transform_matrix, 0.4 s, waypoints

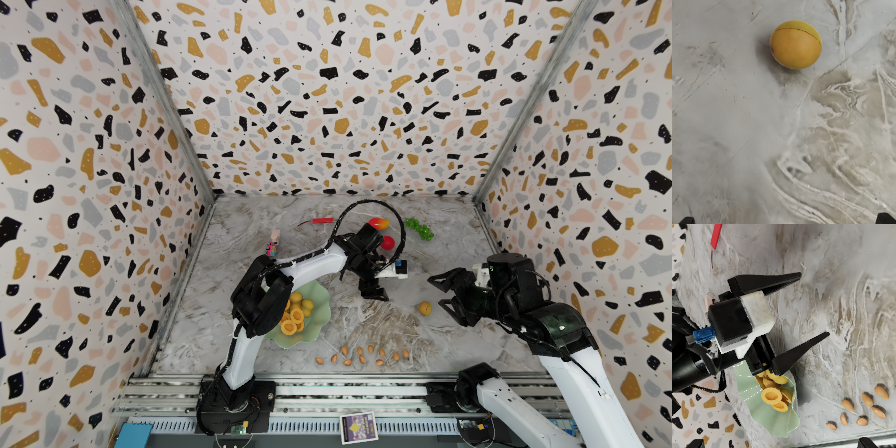R 173 -197 271, 55 48 -68, -50 -47 -73, 65. L 273 -106 104, -11 -64 -76, -99 16 0, 77. Camera -137 54 876, 65 -1 -76, 0 -100 1
right matrix: 0.669 -0.496 0.553 0.173 -0.743 -0.470 0.477 -0.197 0.023 -0.730 -0.683 0.271; gripper: 0.065
left matrix: -0.118 -0.987 -0.107 0.273 -0.752 0.160 -0.640 -0.106 0.649 0.005 -0.761 0.104; gripper: 0.077

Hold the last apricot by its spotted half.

right matrix: 0.691 -0.477 0.543 0.165 -0.723 -0.450 0.525 -0.195 -0.006 -0.755 -0.655 0.280
left matrix: -0.291 -0.909 -0.299 0.266 -0.662 0.417 -0.623 -0.181 0.690 0.017 -0.723 0.075; gripper: 0.078
